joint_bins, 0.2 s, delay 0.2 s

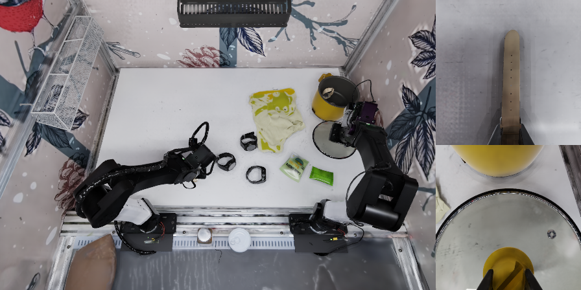R joints -19 77 50 -34 -1 -3, 311 -406 105, 47 -13 -87, -27 -96 0, 28. L joints -48 79 33 -26 -18 -44, 209 147 21, 42 0 -91, -2 -100 -1, 15. Camera -154 45 931, 46 1 -89, 1 -100 -1

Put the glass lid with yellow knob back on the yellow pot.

128 128 128 128 128 128 59 129 127 128 127 129 129 32
